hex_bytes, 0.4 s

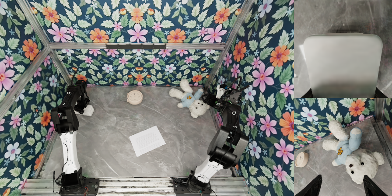R 393 726 556, -23 59 77, 87 48 -10, 71. L -470 904 589, -21 98 2, 19 2 98, 62. Camera 935, 1 79 61, 100 -1 0

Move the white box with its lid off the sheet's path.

80080080080080080038D8597F66618027FE7FDC40
